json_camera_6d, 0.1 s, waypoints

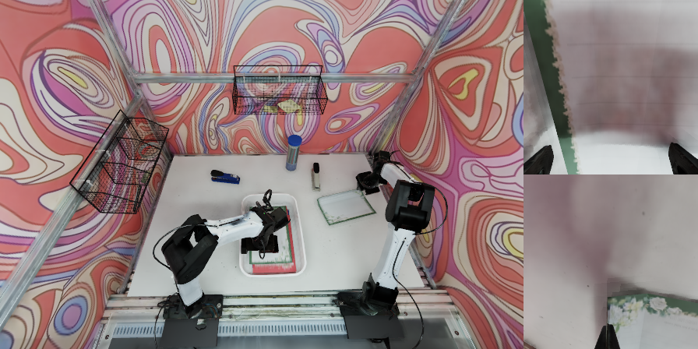R 470 69 1036, -9 38 92, 25 90 -35, 1. L -11 298 848, -6 63 77, 100 0 7, 91. Camera 882, 0 -64 -77
{"right": {"position": [0.470, 0.069, 1.036], "rotation": [0.965, -0.198, 0.173, 0.248, 0.905, -0.347], "gripper": 0.001}, "left": {"position": [-0.011, 0.298, 0.848], "rotation": [-0.041, -0.776, 0.630, 0.998, 0.004, 0.070], "gripper": 0.091}}

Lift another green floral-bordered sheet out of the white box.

{"right": {"position": [0.471, 0.071, 1.038], "rotation": [0.966, -0.198, 0.166, 0.246, 0.901, -0.358], "gripper": 0.000}, "left": {"position": [-0.015, 0.302, 0.854], "rotation": [-0.045, -0.769, 0.637, 0.996, 0.017, 0.091], "gripper": 0.091}}
